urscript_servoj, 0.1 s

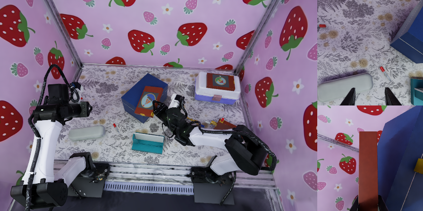R joints 53 79 31 37 18 68, 290 -15 203, 82 55 -17, 11 -44 -89, 20. L joints 9 50 59 -62 11 3, 227 305 233, 60 -11 -80, -1 -99 13, 37. Camera -194 -42 911, 56 1 -83, 4 -100 1
servoj([0.9205, 1.3711, 0.5345, 0.6499, 0.3063, 1.1799]) # right
rq_move(200) # right
servoj([0.1520, 0.8738, 1.0224, -1.0838, 0.1896, 0.0439]) # left
rq_move(151) # left

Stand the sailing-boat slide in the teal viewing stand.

servoj([0.9209, 1.2337, 0.5686, 0.4611, 0.1918, 0.9765]) # right
rq_move(255) # right
rq_move(150) # left
